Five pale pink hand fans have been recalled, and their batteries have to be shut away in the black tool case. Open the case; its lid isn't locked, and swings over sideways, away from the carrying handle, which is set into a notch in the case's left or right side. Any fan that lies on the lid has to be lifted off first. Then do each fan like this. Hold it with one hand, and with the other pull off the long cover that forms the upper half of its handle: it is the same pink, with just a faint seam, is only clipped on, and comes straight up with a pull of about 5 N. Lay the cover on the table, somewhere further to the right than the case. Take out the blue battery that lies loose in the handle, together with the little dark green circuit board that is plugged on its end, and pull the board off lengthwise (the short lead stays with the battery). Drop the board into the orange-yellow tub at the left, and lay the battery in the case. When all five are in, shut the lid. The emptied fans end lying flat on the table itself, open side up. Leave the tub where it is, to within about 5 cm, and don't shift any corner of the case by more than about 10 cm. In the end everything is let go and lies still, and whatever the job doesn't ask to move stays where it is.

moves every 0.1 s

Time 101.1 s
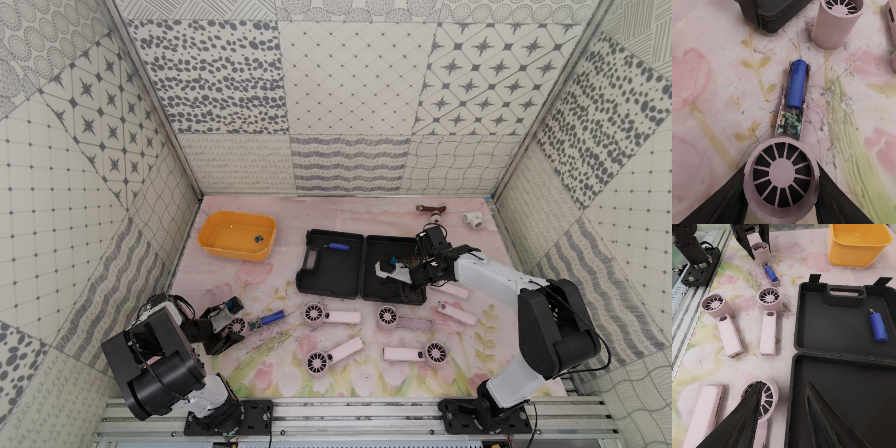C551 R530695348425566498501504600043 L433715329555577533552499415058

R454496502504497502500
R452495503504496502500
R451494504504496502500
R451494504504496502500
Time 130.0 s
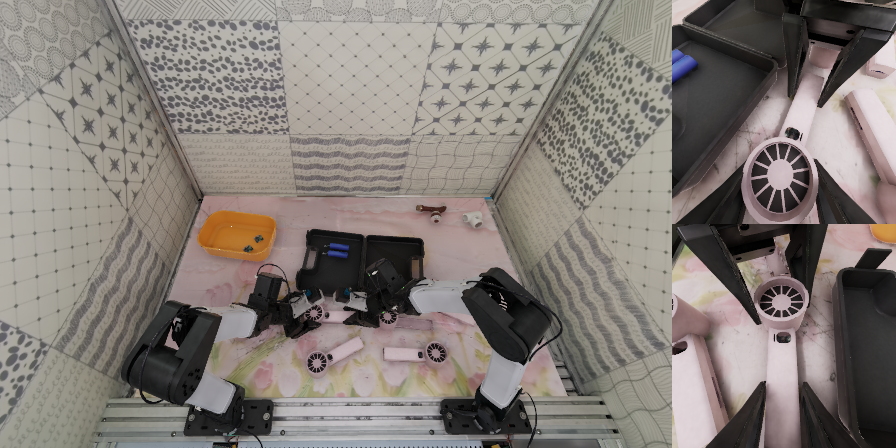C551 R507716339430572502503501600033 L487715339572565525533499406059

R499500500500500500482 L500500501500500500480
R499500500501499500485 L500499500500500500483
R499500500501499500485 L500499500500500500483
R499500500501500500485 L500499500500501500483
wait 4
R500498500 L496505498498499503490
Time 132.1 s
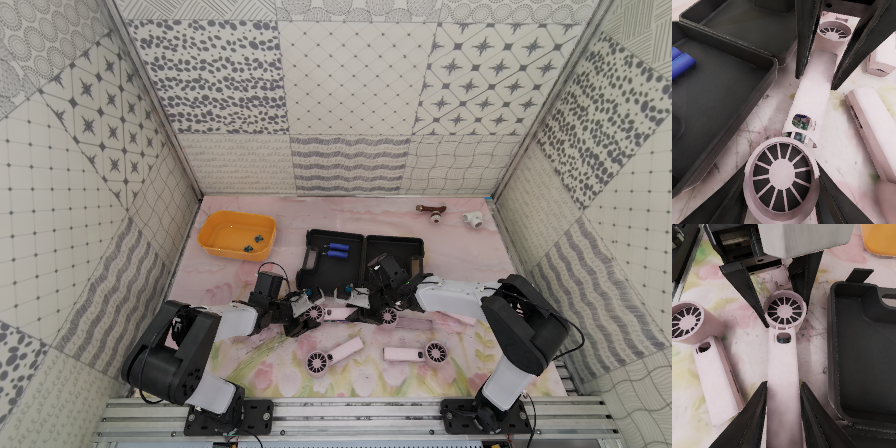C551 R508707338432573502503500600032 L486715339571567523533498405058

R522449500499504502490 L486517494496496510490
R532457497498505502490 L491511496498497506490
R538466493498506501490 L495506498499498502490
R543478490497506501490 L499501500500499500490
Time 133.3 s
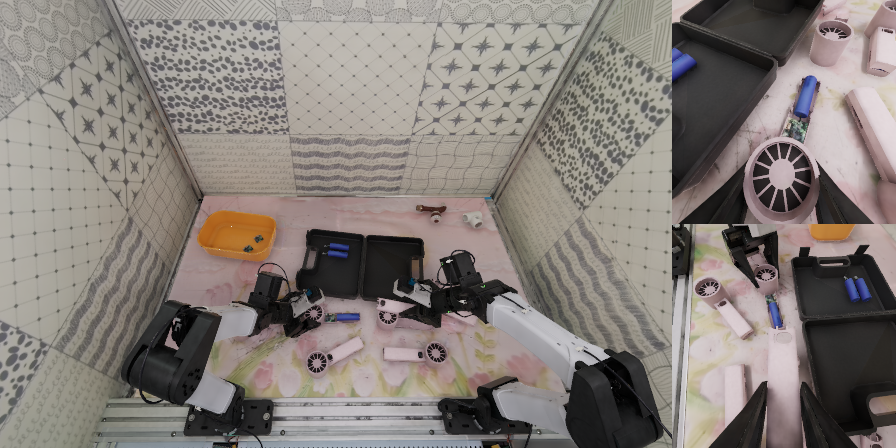C551 R545694335434573519526497597032 L486715339571566524533499405058

R541495480497503503490
R540496478497503503490
R538495477497502503490
R537495476497502504490
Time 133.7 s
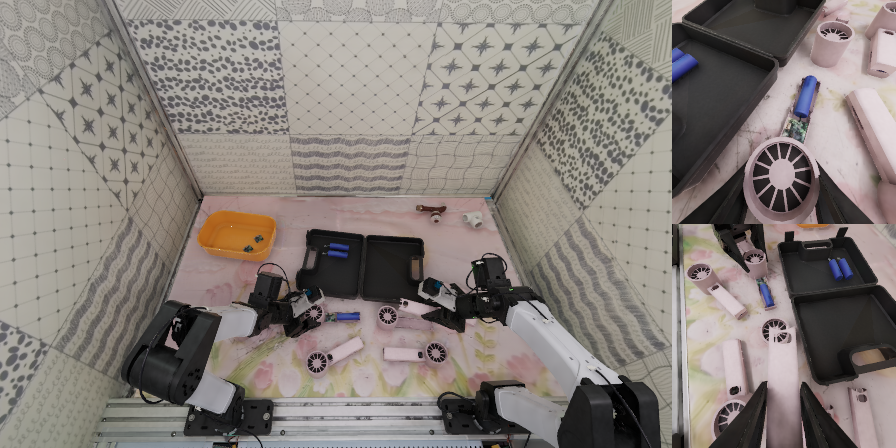C551 R560694333437573525534497594032 L486715339571566524533499406058

R536496476497501504490
R535495475497501504490
R533493475498501505490
R532491477498501505490
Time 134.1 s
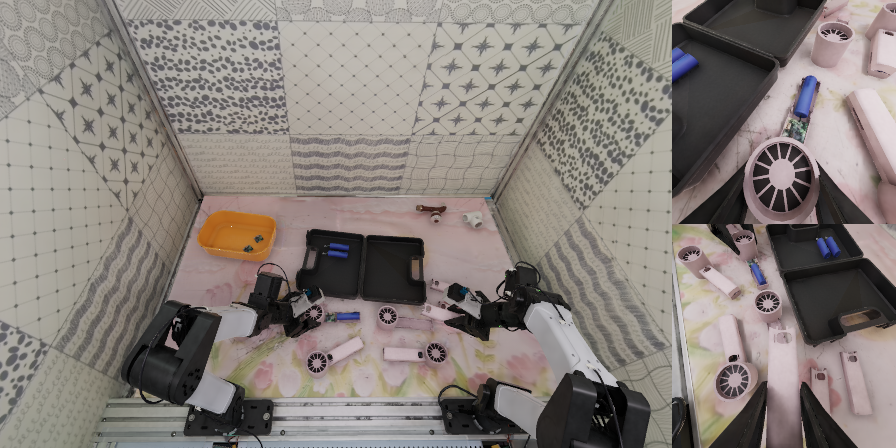C551 R575695329440574529541498591032 L486715339571566525534499406058

R531489480499501506490
R530490482500501506490
R528493482501501506490
R522503483501501506490
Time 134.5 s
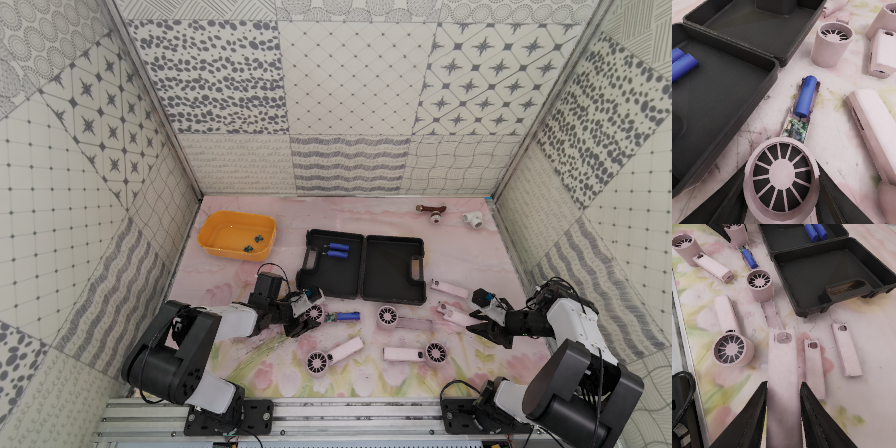C551 R588697326441574532546499589032 L486715339571566525534499406058

R518511485501501505490
R509521488500502504490
R503529489500504504490
R499521493500503503490
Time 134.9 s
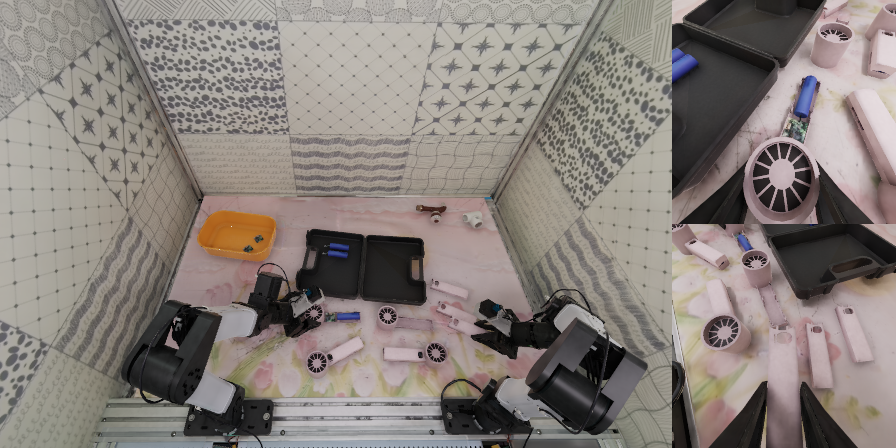C551 R592705323439572533548500588032 L486715339571566524533499406058

R500518497500504502490
R501515500501505502490
R499516497500506503490
R498514497499506504490
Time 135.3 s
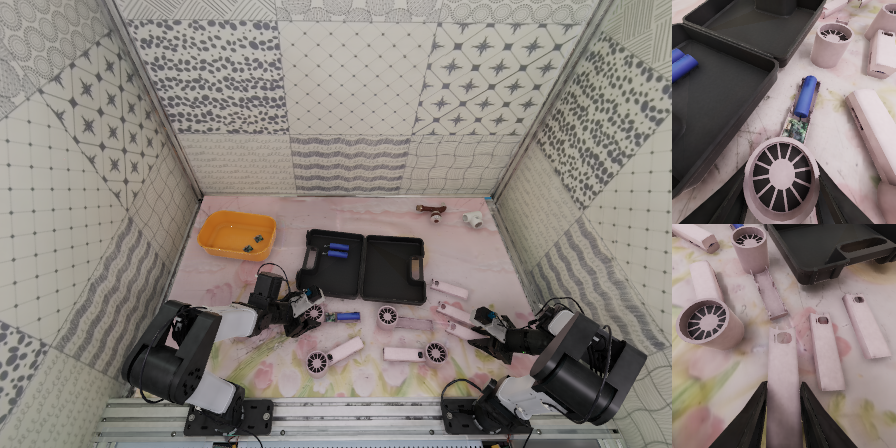C551 R593713323441573535548497587032 L487715339572565524533499406058

R499509499499506504490
R498506499499505504490
R497505498498505505490
R496504497498504505490
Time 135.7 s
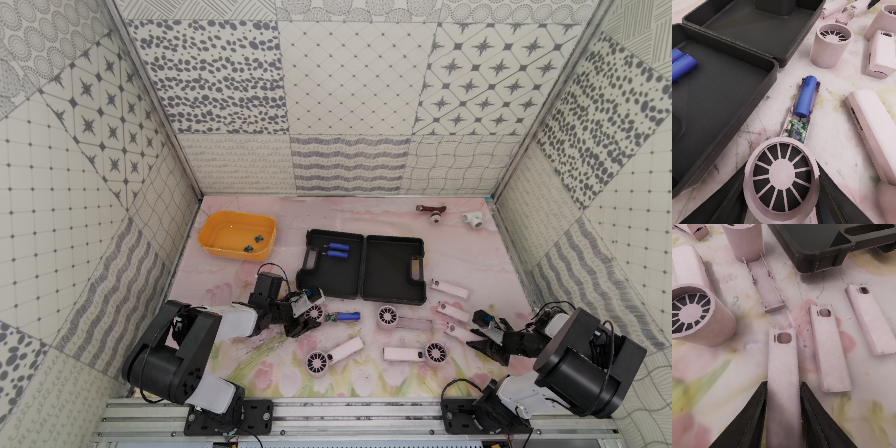C551 R593717323443573537549495587032 L487715339572565524533498406058

R496504497497504506490
R496503497497504506490
R495501496497504506490
R495498496498504506490
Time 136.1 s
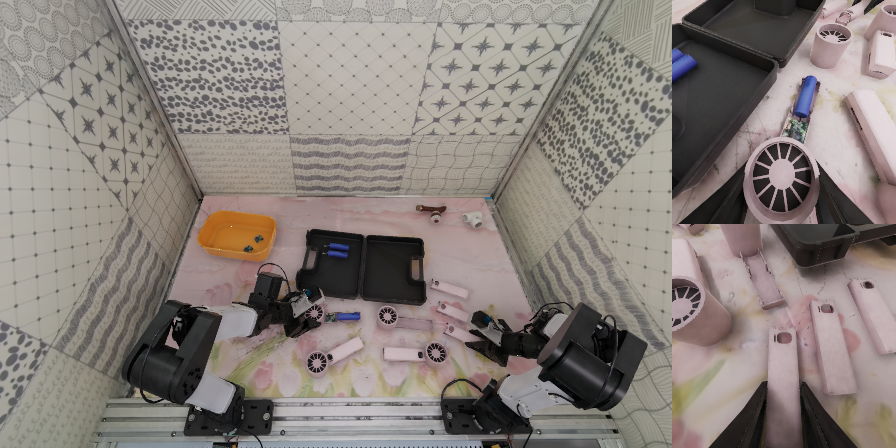C551 R594719324442573537550496587032 L487715339572565524533498406058

R495498495498504505490
R495498495497504505490
R495497495497503505490
R495497495497503505514
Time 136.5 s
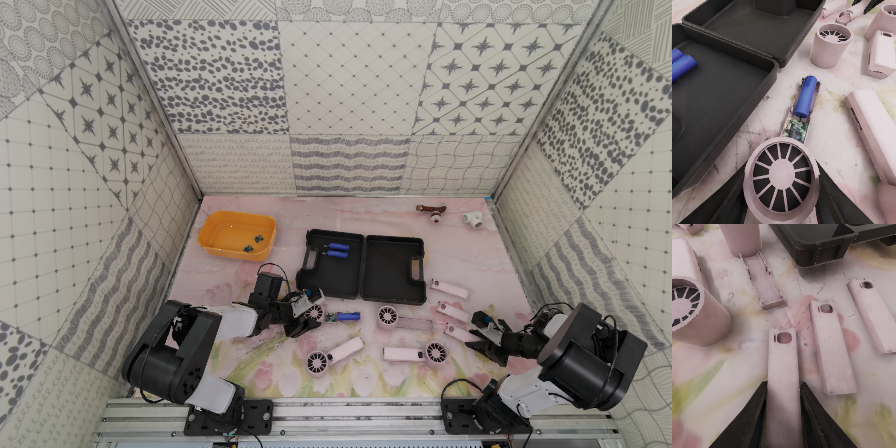C551 R594719324442573537550496586032 L487715339572565524533498406058

R495497495497503505513
R495498495497503505510
R495497496497502504500
R496496497498502504500
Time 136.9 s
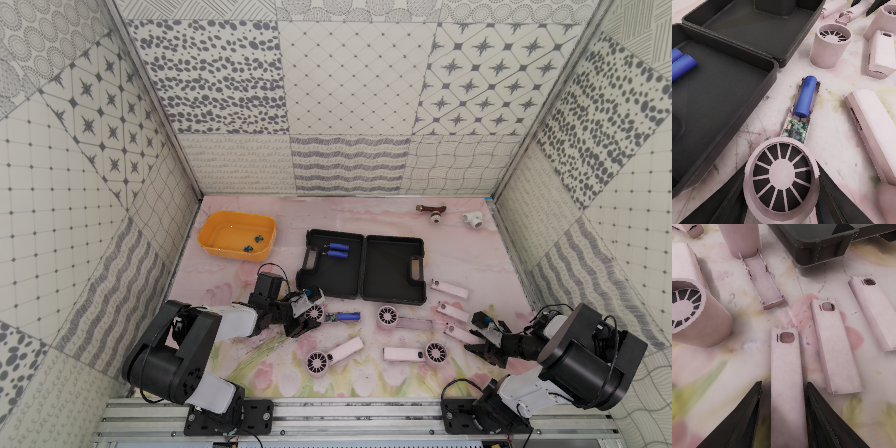C551 R593719323442572537552498586043 L487715339572565524533498406058

R496496498499501503500
R497497499
R498497500
R499498501
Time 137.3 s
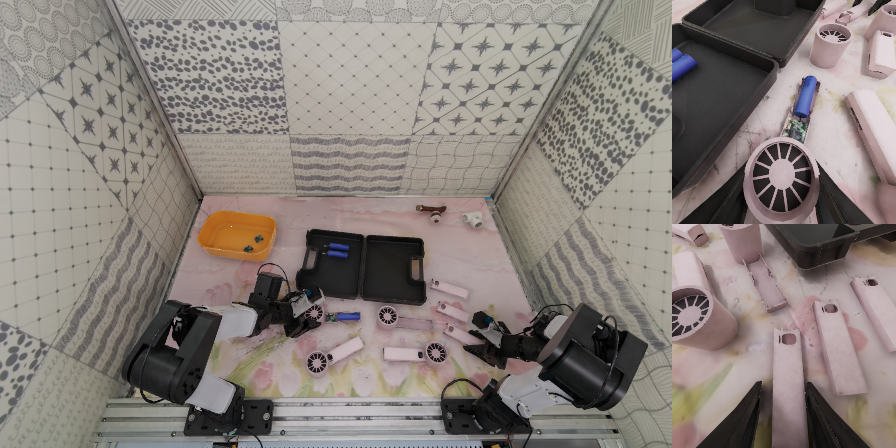C551 R592719322440571536553501585043 L487715339572565524533498406058

hold
R501499501
R501499501
hold
hold
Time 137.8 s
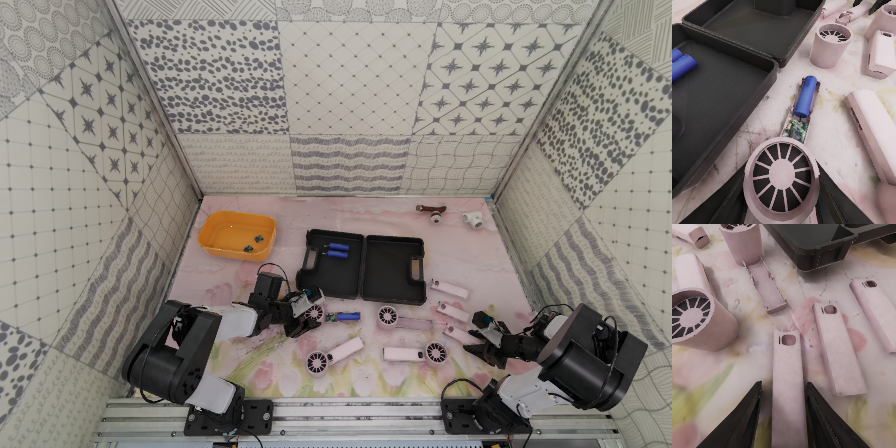C551 R592718322440571537553501585043 L487715339572565524533498406058

hold
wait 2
R501492501
R501484501
R501473501
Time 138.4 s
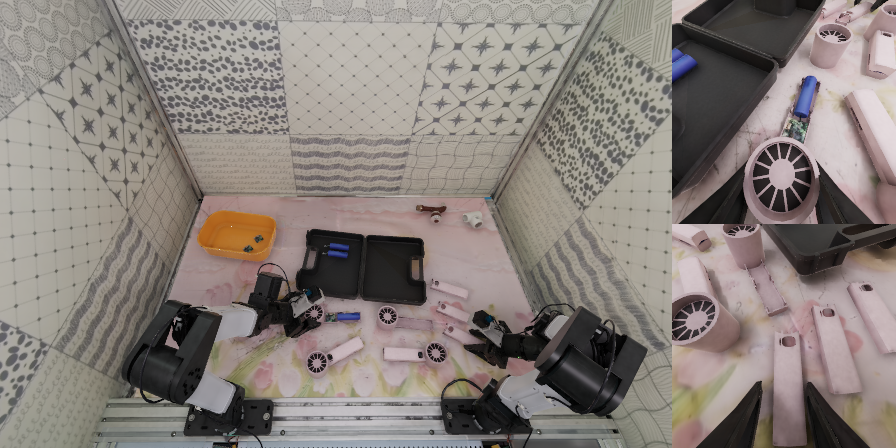C551 R592716323441571537553499585043 L487715339572565524533498406058

R501466501
R488466502499498501500
R474469502498495502500
R463474503497493503500
